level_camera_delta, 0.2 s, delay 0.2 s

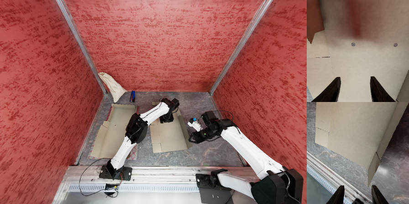R 262 670 232, -42 91 2, 84 38 39, 40. L 103 734 395, 2 100 5, 99 -3 14, 45. Camera 800, 1 77 63, 100 -1 0

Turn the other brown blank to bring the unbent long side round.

R502487505522482486501 L458473548507501502501
